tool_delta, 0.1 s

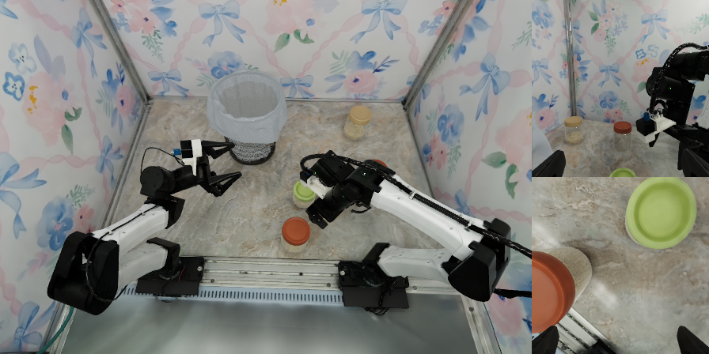R 161 733 337, -16 97 18, 72 -1 69, 93. L -89 576 401, 94 -26 23, 24 -1 -97, 92. Camera 884, -1 85 52, 100 1 0

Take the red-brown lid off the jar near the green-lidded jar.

R492441492505473470501 L502499500501501500501
